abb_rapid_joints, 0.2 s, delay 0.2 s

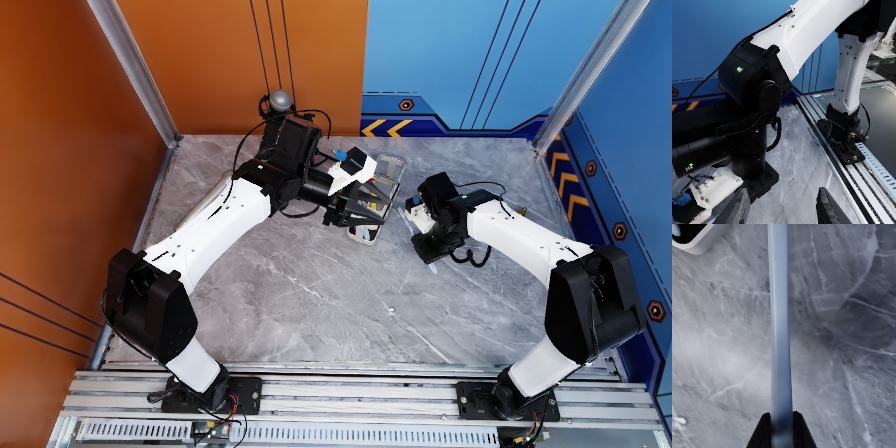R joints 25 97 68 -51 -2 -3, 307 -159 81, 14 10 -99, 47 -89 -2, 12. L joints -29 95 84 -29 73 38, 269 -25 317, -25 -95 -20, -97 26 0, 41. Camera -98 44 849, 53 1 -85, 2 -100 0
T_ROB_R: MoveAbsJ [24.6,97.4,68.1,-50.7,-2.2,-3.2], vmax, fine, tool0;
T_ROB_R: g_MoveTo 12.5;
T_ROB_L: MoveAbsJ [-28.7,95.4,84.2,-28.6,72.5,38.1], vmax, fine, tool0;
T_ROB_L: g_MoveTo 41.1;

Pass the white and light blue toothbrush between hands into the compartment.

T_ROB_R: MoveAbsJ [20.0,72.8,49.2,-29.3,-21.0,-7.0], vmax, fine, tool0;
T_ROB_R: g_MoveTo 0.0;
T_ROB_L: g_MoveTo 41.7;
